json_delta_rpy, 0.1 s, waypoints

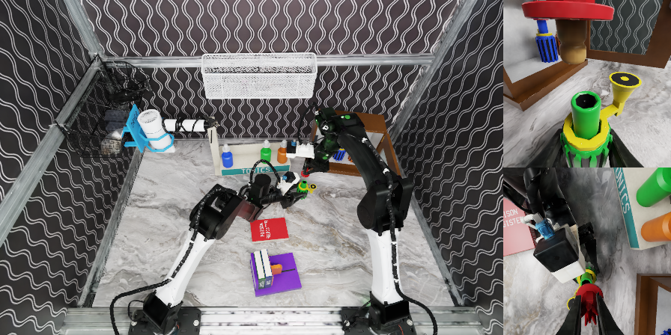R 447 -136 159, 6 36 -93, 99 -15 1, 15. L 442 -132 39, 29 -95 -13, -96 -29 0, 44. Camera -122 51 888, 62 1 -78, 0 -100 -1

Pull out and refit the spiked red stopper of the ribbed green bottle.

{"right": {"position": {"x": -0.7, "y": 0.7, "z": -1.4}, "rotation": {"roll": 0.2, "pitch": 0.5, "yaw": 0.4}, "grip": 0.00}, "left": {"position": {"x": 4.5, "y": 4.9, "z": -13.4}, "rotation": {"roll": 1.3, "pitch": 1.6, "yaw": 2.1}, "grip": 0.35}}
